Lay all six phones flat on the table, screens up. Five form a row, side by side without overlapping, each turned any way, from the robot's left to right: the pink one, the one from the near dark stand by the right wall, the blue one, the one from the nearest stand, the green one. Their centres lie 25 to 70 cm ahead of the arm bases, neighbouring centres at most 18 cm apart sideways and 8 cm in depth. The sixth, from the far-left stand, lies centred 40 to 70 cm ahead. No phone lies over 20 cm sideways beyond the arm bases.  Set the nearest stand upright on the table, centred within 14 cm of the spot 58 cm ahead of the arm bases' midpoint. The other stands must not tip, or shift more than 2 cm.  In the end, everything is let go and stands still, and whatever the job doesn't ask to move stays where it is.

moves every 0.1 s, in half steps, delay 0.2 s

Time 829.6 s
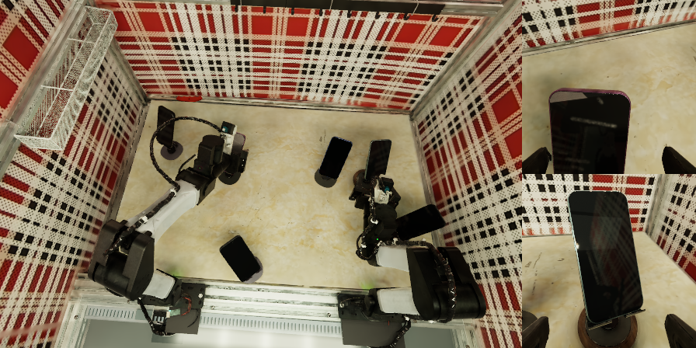C565 R593704339527520594596494474095 L477693364532557576593497464090

L495500520520508497500
L504500526516508497500
L510506525512506499500
L505508520508504499500
L505502518506502500500
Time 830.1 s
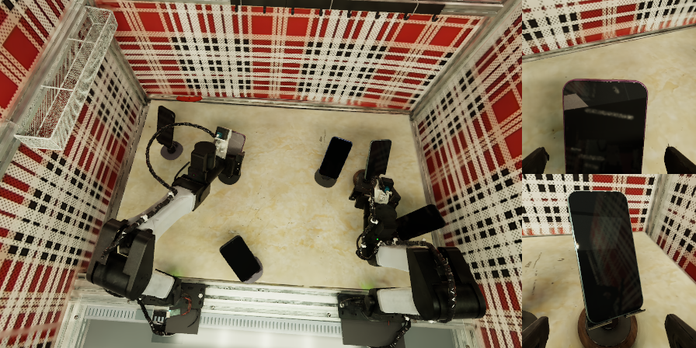C565 R593704339527520594596494474095 L474696365534550579592499461093

L505498520506502500500
L506500522
L508498524
L508492524506502500500
L505488520506502500500
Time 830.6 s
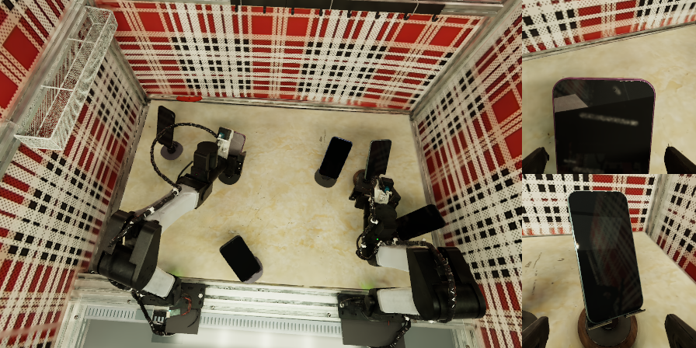C565 R593704339527520594596494474095 L475699366534550579592499461093

L505486516506502500500
L503486512506502500500
L503488510506502500500
L503488510506502500500
L503488510506502500500
